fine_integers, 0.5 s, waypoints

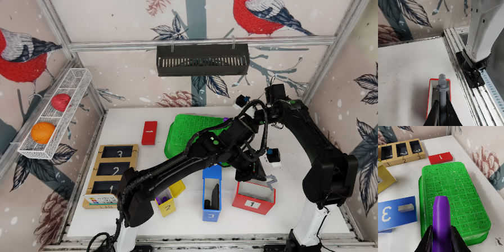R 432 -124 245, 26 78 -58, 95 -32 0, 21. L 191 -179 253, -23 -76 -60, -97 26 5, 8. Camera -109 48 894, 63 2 -78, 0 -100 -3
43214,-12424,24462,-19411,-13962,-10027,2055,19143,-17892,25345,14240,-18034,6523,757

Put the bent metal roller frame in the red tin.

43197,-12412,24453,-19402,-13954,-10015,0,19776,-17863,23013,14255,-18846,6576,0
